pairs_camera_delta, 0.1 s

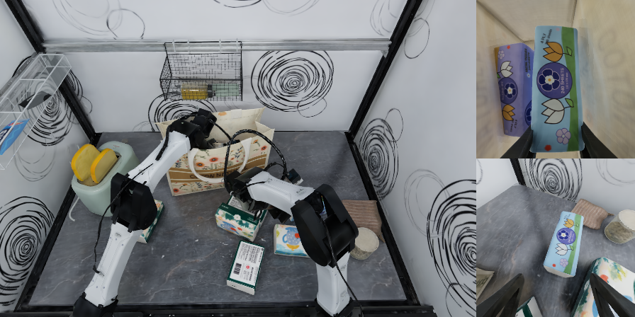R 162 129 876, 72 7 69, 48 67 -56, 84. L -69 20 980, 38 42 83, 16 85 -50, 48. Camera 879, 1 -64 -77

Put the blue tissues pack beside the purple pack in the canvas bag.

R: position x=+0 y=+0 z=+0 rotation rx=+0.0 ry=+0.0 rz=+0.0 grip=+1 | L: position x=+0 y=-3 z=-5 rotation rx=+0.3 ry=+0.6 rz=-0.4 grip=-6
